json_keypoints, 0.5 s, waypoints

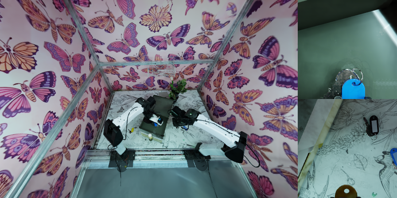R 200 -144 177, 30 1 -95, 8 -100 1, 21. L 193 41 189, -26 -41 -88, -82 58 -3, 20. Camera -113 69 877, 63 1 -77, -1 -100 -3
{"right": {"points": [163.3, -146.2, 291.6, 198.0, -124.1, 177.0, 201.4, -164.8, 177.5]}, "left": {"points": [223.7, 89.6, 293.8, 176.4, 52.1, 188.2, 208.9, 29.1, 189.3]}}

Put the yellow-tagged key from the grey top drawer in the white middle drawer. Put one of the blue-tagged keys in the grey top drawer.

{"right": {"points": [162.3, -151.9, 293.3, 199.5, -132.9, 179.4, 201.9, -168.7, 179.9]}, "left": {"points": [217.6, 89.8, 280.7, 168.0, 52.7, 176.4, 196.1, 32.2, 176.1]}}
